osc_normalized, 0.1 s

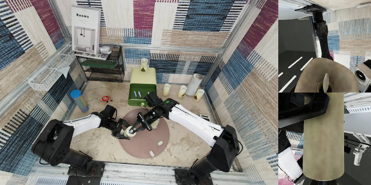R 147 47 246, -48 77 -42, -69 -63 -35, 13. L 163 65 164, -32 -94 -7, 94 -33 13, 52. Camera -99 6 817, 66 3 -75, 7 -100 1

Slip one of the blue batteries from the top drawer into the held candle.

[-0.001, -0.001, -0.004, 0.000, 0.000, 0.000, 0.35, 0.000, 0.000, 0.000, 0.000, 0.000, 0.000, 0.76]
